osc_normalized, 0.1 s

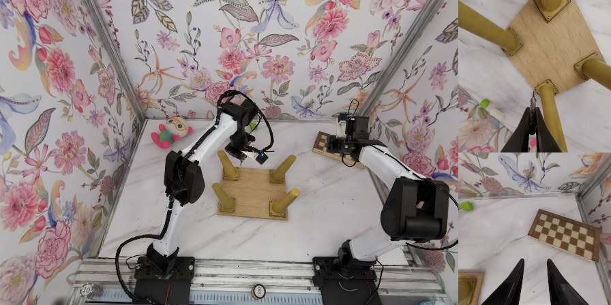R 434 -340 159, 69 -6 -72, -9 -100 0, 35. L 364 29 169, 5 -19 -98, -73 66 -17, 9. Camera -148 75 858, 61 1 -79, 0 -100 -1

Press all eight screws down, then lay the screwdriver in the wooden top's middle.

[0.000, 0.000, 0.000, 0.000, 0.000, 0.000, 0.26, 0.012, 0.009, -0.006, 0.011, 0.000, 0.005, 1.00]
